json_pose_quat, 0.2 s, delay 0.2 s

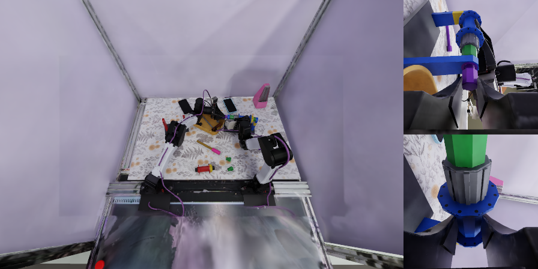R 443 -273 125, 96 -8 -26, 26 -3 97, 34. L 462 -121 126, -14 -99 0, -9 1 100, 23. Camera -174 11 958, 51 2 -86, 1 -100 -2
{"right": {"position": [0.443, -0.273, 0.125], "rotation": [0.448, 0.586, 0.534, 0.413], "gripper": 0.034}, "left": {"position": [0.462, -0.121, 0.126], "rotation": [0.706, 0.703, -0.080, -0.016], "gripper": 0.023}}

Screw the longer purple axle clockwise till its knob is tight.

{"right": {"position": [0.443, -0.273, 0.124], "rotation": [0.448, 0.586, 0.534, 0.412], "gripper": 0.000}, "left": {"position": [0.461, -0.128, 0.125], "rotation": [0.691, 0.664, -0.241, 0.152], "gripper": 0.000}}
